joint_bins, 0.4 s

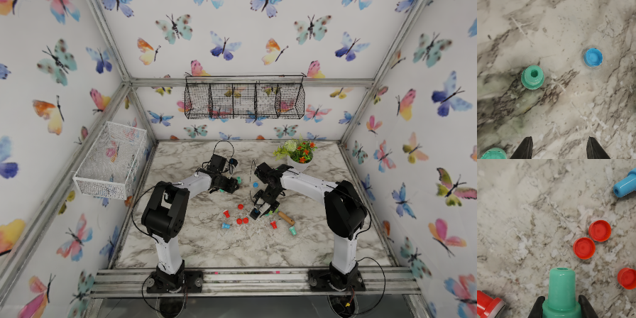R joints 38 113 84 -61 -24 -104, 245 -25 71, -25 34 -91, 63 77 11, 25. L joints -22 107 68 -19 20 3, 387 86 68, 33 -50 -80, -57 -78 25, 46. Camera -128 75 887, 64 -1 -77, -1 -100 1

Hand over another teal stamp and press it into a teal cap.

114 111 102 186 100 167 39 124 81 55 203 145 66 127
